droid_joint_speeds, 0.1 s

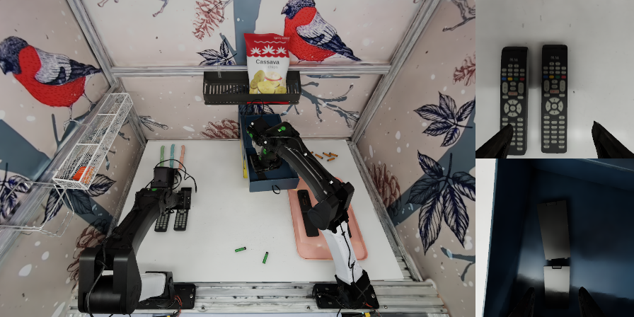R joints 37 131 145 -90 5 18, 392 -36 201, 23 9 -97, 29 -96 -2, 45. L joints -2 75 49 -37 0 -1, 309 297 109, 45 0 -89, 0 -100 0, 80. Camera -116 53 880, 64 1 -77, 0 -100 -1

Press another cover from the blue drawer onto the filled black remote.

[0.00, -0.01, -0.02, 0.01, 0.00, 0.01, 0.52, 0.00, 0.00, 0.00, 0.00, 0.00, 0.00, 0.17]
